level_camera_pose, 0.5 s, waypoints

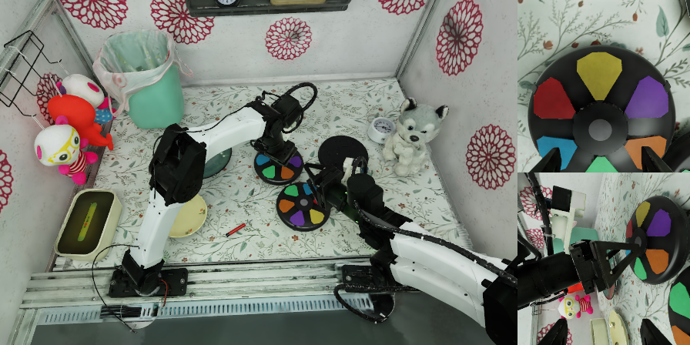R 121 687 438, -58 27 77, 22 96 -16, 55. L 40 760 557, 15 96 24, 81 2 -59, 63. Camera 832, -2 84 55, 100 2 0
R530672360442527577522596484055 L510690389515596524581502441063

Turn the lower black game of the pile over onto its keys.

R530672360442527577523596483055 L510696390513596524582503443064
